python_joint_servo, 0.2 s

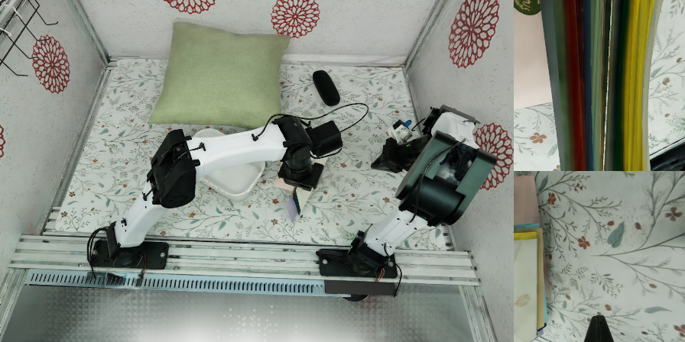R joints -31 94 64 -68 -29 -20, 256 -364 89, 15 47 -87, -19 -85 -50, 0. L joints -67 131 119 -66 5 -45, 184 -158 92, 2 -23 -97, -39 -90 20, 17. Camera -191 -43 839, 49 2 -87, 4 -100 0
right.servo_j([-0.548, 1.648, 1.117, -1.195, -0.511, -0.350])
right.gripper.move(0.000)
left.servo_j([-1.165, 2.289, 2.079, -1.151, 0.084, -0.788])
left.gripper.move(0.017)

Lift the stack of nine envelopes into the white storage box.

right.servo_j([-0.548, 1.648, 1.117, -1.194, -0.511, -0.350])
left.servo_j([-1.147, 2.211, 1.919, -1.015, 0.149, -0.802])
left.gripper.move(0.003)
